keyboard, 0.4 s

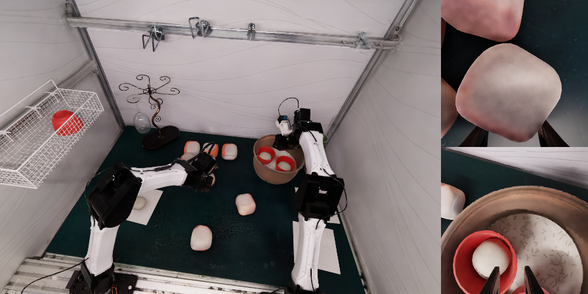R 285 648 639, -23 83 50, 96 12 24, 24. L -50 769 502, 14 89 43, 96 -1 -29, 51. Camera 804, 3 72 69, 100 -4 0

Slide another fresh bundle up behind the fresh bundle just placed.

R> f1 x1 L> x1
